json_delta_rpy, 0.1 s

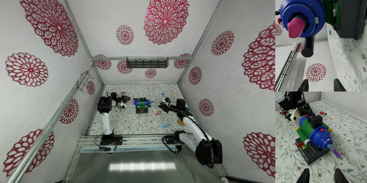R 268 -168 191, 53 77 -36, 82 -57 0, 35. L 422 157 87, 16 -99 -4, 13 6 -99, 36. Camera -137 65 878, 65 -1 -76, -2 -100 0

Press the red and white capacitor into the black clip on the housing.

{"right": {"grip": 0.38}, "left": {"position": {"x": 8.3, "y": 9.1, "z": -2.3}, "rotation": {"roll": 0.8, "pitch": 5.7, "yaw": 2.8}}}
